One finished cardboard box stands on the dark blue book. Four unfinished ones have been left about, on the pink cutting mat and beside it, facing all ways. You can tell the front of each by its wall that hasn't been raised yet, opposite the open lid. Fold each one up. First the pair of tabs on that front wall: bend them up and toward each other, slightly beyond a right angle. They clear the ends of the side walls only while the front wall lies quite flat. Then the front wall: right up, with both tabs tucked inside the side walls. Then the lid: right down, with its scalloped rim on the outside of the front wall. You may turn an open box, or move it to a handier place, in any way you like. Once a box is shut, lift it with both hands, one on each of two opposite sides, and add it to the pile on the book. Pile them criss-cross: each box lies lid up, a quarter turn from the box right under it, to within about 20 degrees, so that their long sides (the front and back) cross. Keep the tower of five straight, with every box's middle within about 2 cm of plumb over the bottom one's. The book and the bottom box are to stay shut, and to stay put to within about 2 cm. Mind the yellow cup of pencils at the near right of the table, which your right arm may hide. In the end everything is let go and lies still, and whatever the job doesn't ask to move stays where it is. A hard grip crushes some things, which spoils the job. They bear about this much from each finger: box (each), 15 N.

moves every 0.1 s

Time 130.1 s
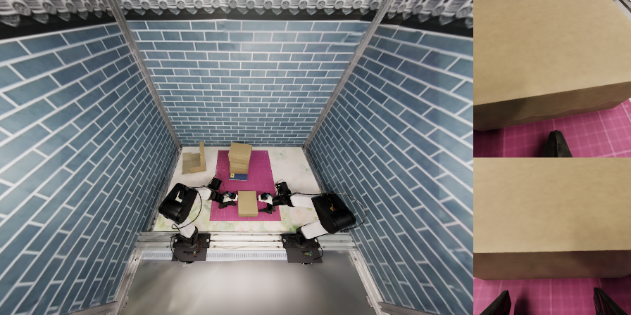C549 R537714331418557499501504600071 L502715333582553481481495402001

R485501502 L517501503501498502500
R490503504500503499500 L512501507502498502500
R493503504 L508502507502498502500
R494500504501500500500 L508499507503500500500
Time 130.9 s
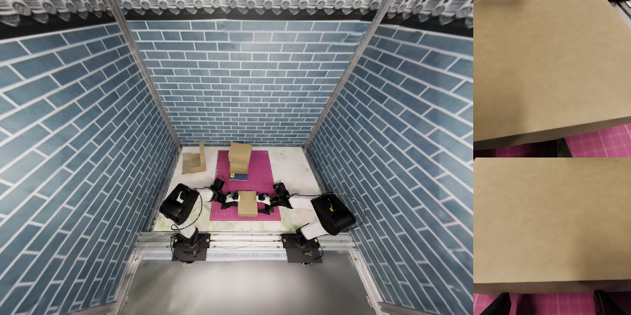C549 R534713329418558498502507600071 L505714332582554480482491402001

R489468500501496504500 L512466504502502496500
R490458508501498507500 L509455514502496494500
R491452514501499508500 L507448522502491492500
R489441521501501511500 L505439529502487491500
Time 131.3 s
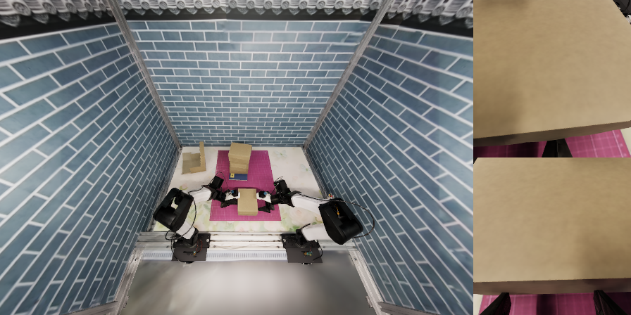C549 R534704331418557498503508600071 L505706334584552484488489401001

R489433524501502512500 L505432533502484491500
R489429524501502513500 L503430533502483491500
R488428523501502513500 L501431533503482492500
R487429523501502513500 L500433533503482492500
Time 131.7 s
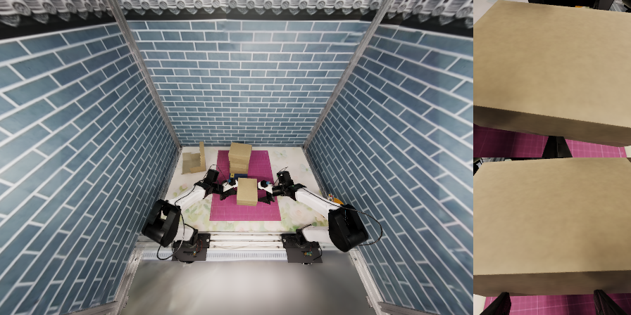C549 R532687339414550504509507599071 L504688343588547502507491401001

R487430524502502513500 L499434532502482493500
R486432526501503512500 L498433533503483492500
R486435528501503511500 L497432534503483492500
R485437530501503511500 L496433535504483492500
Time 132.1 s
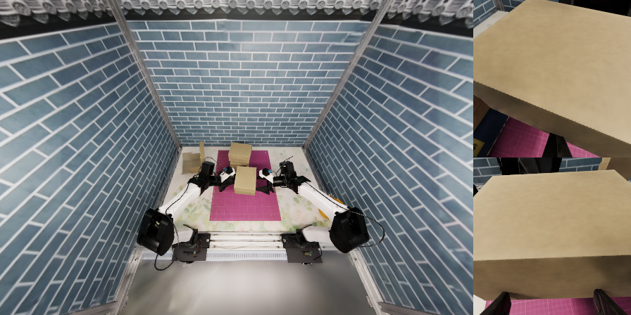C549 R530668348410542510514506599071 L502671353589542519525491404001

R484441532500502510500 L495435537505484493500
R483447536500502510500 L494439541505484493500
R482450540501502509500 L493442545506485493500
R483455545503502509500 L494447551507487493500
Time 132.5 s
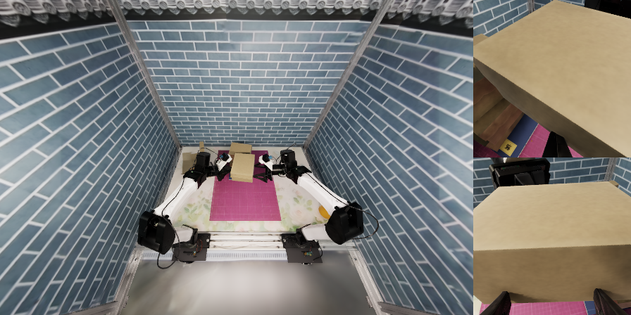C549 R526652360407535515518507598071 L498656366586537535541491409001

R482457550505502509500 L494451556508488493505
R484467549505501508500 L496457555510490494500
R486475547505501507500 L498460552512492495500
R489482541505500505500 L500463547513494495500
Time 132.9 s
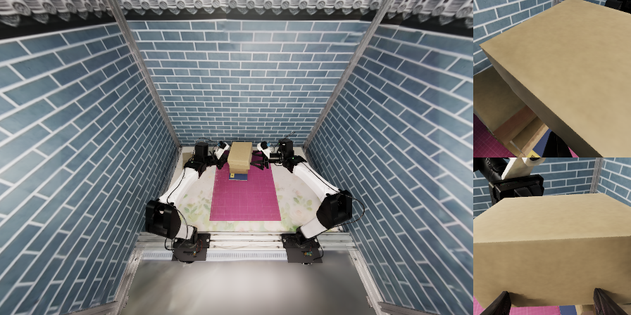C549 R522644374406529519521505598071 L495650382583533545550490414001

R490489542504500504500 L501468548512496496500
R491493544504500504500 L501473549512497496500
R491497541503499503500 L502477545511498497500
R492504541503499503500 L503483543511500497500
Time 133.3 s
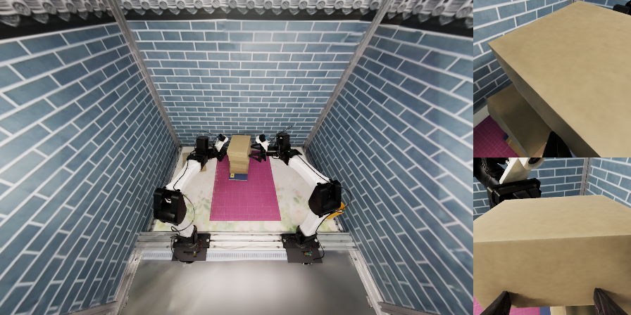C549 R521643388406526521523505597071 L494649396582531549554491416001

R493507542503499502500 L504486543510502497500
R495507539503499502500 L506485540511503497500
R495508535504499502500 L507486536511503498500
R496508531504499501500 L507485532512503498500
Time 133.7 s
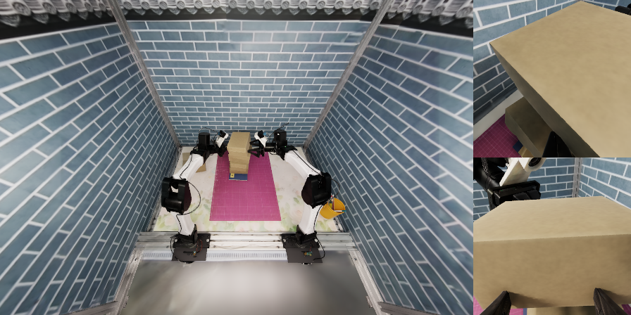C549 R521647399406525522524505597071 L494653407582530549554490416001

R496515522504499501500 L505493523511502499500
R496524513503499501500 L504503515510502499500
R497528506 L503507508509501500500
R497529504501499500500 L502511506508501500500
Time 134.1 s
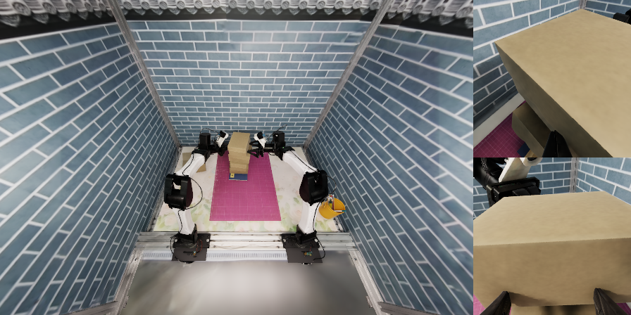C549 R521653402406525522524505597071 L494657411582529549554491416001

R498521505 L500509507507500501500
R499517506502500500500 L498506510507498502500
R502513505 L495503510506498502500
R505510503 L491502509505499502500
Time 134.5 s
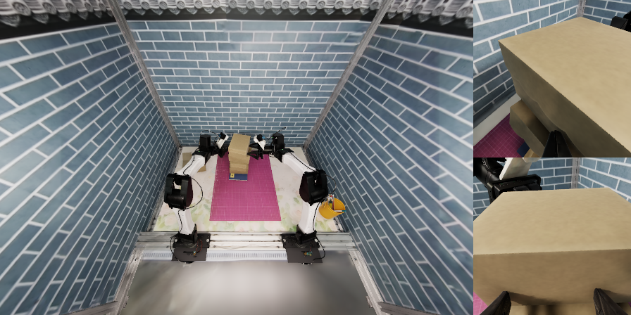C549 R521656401406525521523506597071 L494659411582529549553492416001

R510505500501499499500 L488500509504500501500
R514501498 L486498507503501501500
R513498498 L487497508
R514496500503501499500 L487494509503499502500
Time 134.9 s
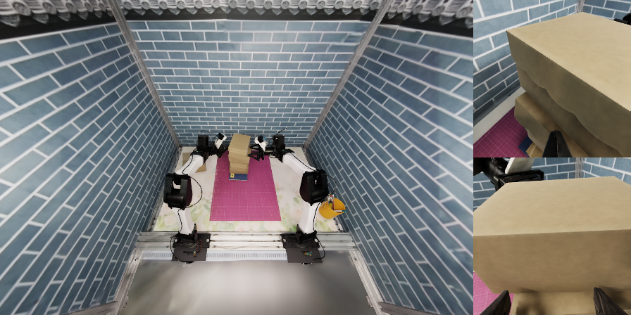C549 R523658400405526519522508597071 L491660410583529548552491415001

R513492500504501499500 L490490510505499502500
R512489500505501499500 L489487511506498501500
R512488501505502499500 L488487511506498501500
R511489502505502499500 L488487511506497501500
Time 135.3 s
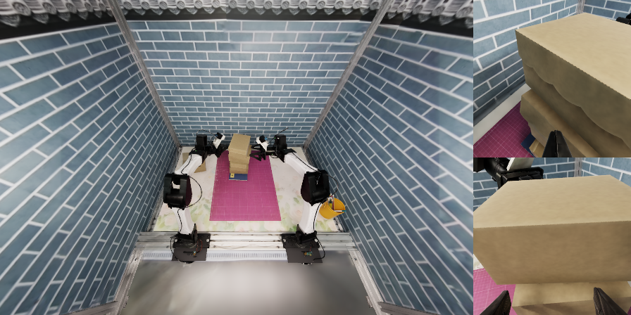C549 R525658400405526519522508597071 L489659411583529548552491415001

R511489502505502499500 L489486511506497502500
R511490502504502500500 L490485511507497502500
R509490502504502500500 L492486510507498502500
R507491502504502500500 L494488510506498502500
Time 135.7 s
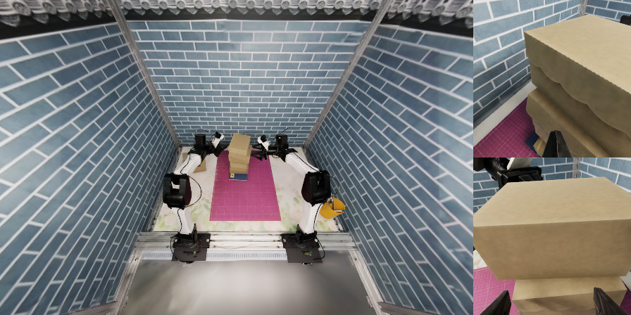C549 R527657400406526520523508597071 L487659412582529549553491416001

R505492501504501500500 L495488509506498501500
R505493501504501499500 L495488509506498501500
R505492502504501499500 L495489509506498501500
R505492502504501499500 L495489509506498501500
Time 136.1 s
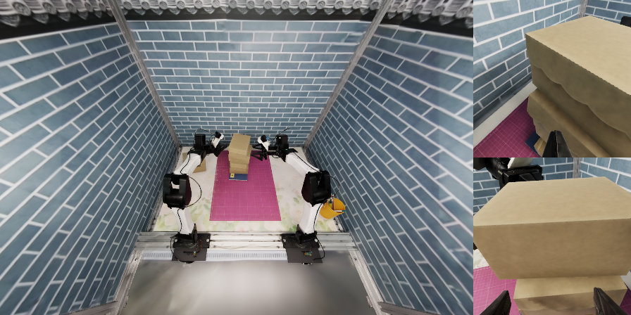C549 R527657400406527520523508597071 L487658412582528549553492416001

R504492502504501500500 L496490508506498501500
R503492502504501500500 L497493507505499501500
R501494502503501500500 L498497505503499501500
R500497502 L498500504
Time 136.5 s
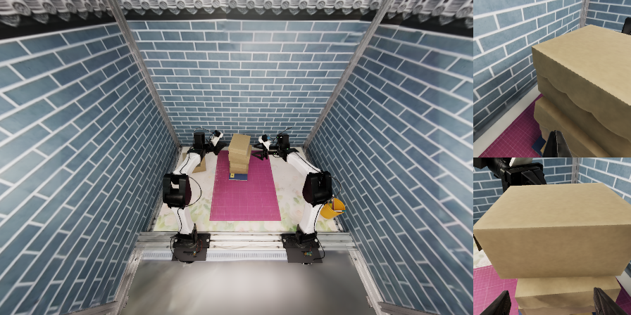C549 R528655399406526521523505597071 L486655413582527550553496415001

R500499503 L499501503
R500499503 L499502502
R500500503
R500500502
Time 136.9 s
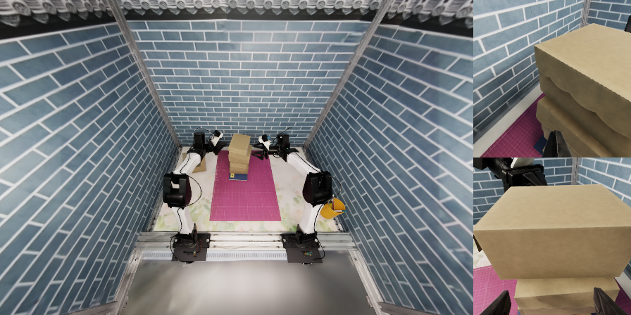C549 R528655400406526521523505597071 L486656414582527551554496416001

R500500502
hold
hold
hold
R501497489501501500500 L488501496494495498500
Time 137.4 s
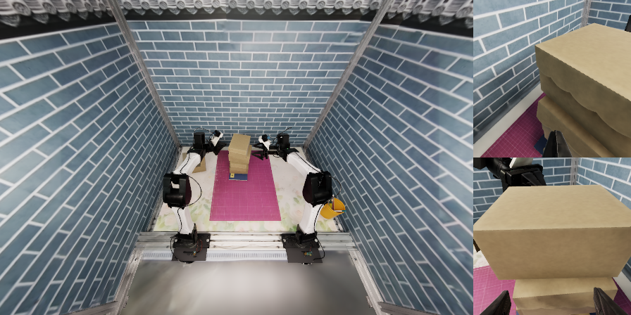C549 R528655400406526522524504597071 L486656414581527551554496416001

R503494477 L475502493489490496500
R501495463501502499500 L463504489486485494500
R498495456501503498500 L458504483484483493500
R497499461500503498500 L464499482486484493500
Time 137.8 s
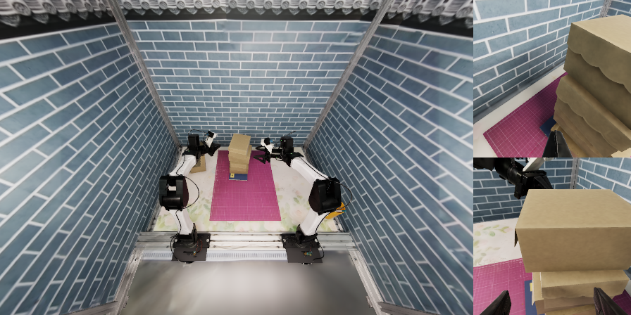C549 R530652390407526526527500596071 L474658414575530560565486426001

R493507461498503497500 L469495481487485493540
R492516461496503497500 L470498480487485492540
R492521462494504497500 L472503480486486492525
R491522462494504496500 L472505480486486492505
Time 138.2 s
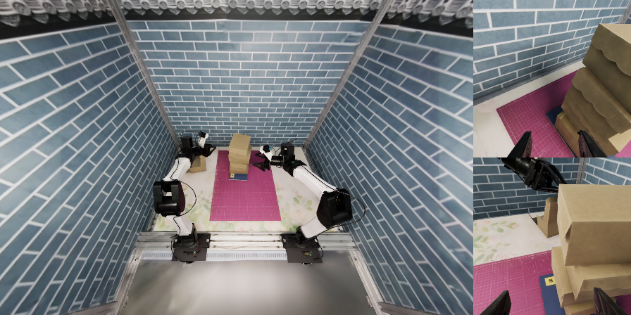C549 R527654377408529528529499596071 L464657411567532567574475438044

R490521462495505496500 L473506480486485491500
R490521465495504496500 L476506479487486491500
R490524465495505496523 L476506479487486491500
R489526466495505496523 L476506480487485491500
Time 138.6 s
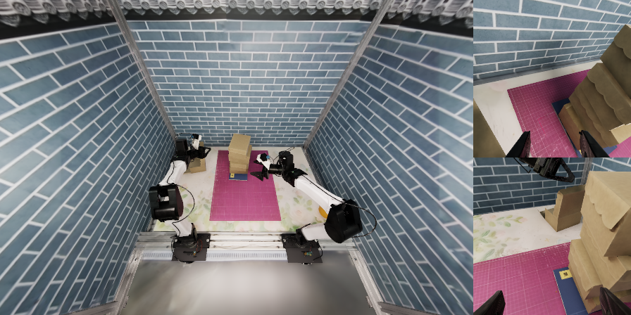C549 R524658364410533529531499595087 L455659408559535573580464452045

R490527467494505496512 L478507481487486491500
R489526467495506497500 L479508481487485491500
R489526468495506497500 L480509481486485491500
R490526469495506497500 L482510481487486491500
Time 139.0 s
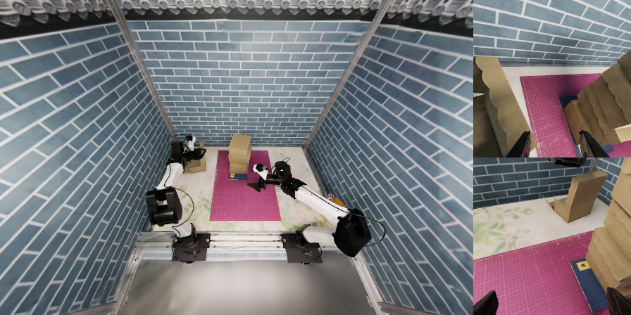C549 R519664352412538530533500595093 L448660405550539577583455468045

R489524469496506498500 L483510482486486491500
R489524469496507499500 L484511482486485491500
R490523470497506499500 L486511483486486491500
R489521470497506500500 L487510483487486491500
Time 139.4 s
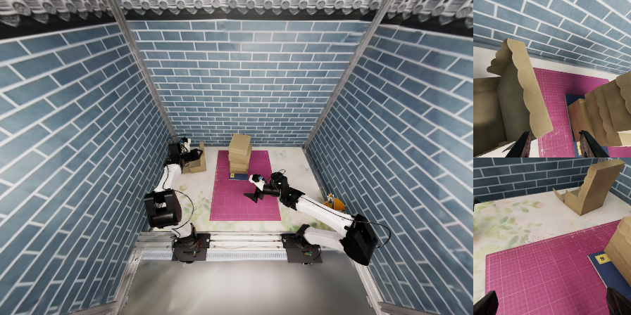C549 R515670340414540531534501594093 L442662403543544579583447485045

R488520470497506500500 L487509484487485491500
R488521468497505501500 L488509485487485491500
R488523468496502499500 L487509486486484491500
R489524469496499497500 L487508488486483491500
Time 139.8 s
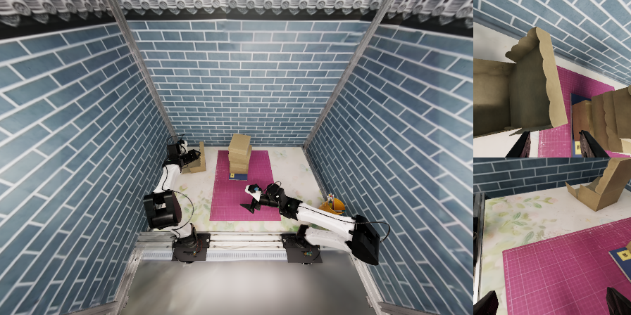C549 R510674327414541529532502595093 L438666401535550579580440503045

R491521475496499497500 L488505490488485492500
R496517485497500498500 L489506492487484491500
R500514495497502498500 L488510493485482490500
R502512499498502499500 L489515493483480489500
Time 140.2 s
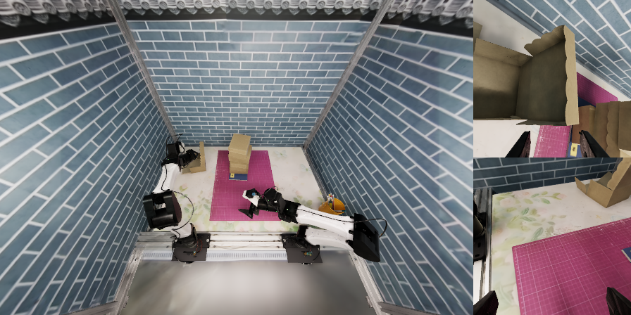C549 R508677323414543527531502595093 L434667401527557578574436521045

R501510499 L491520492481479489500
R501510498 L493521491480478489500
R501511498 L494520490480478489500
R501510498 L495518490481478490500
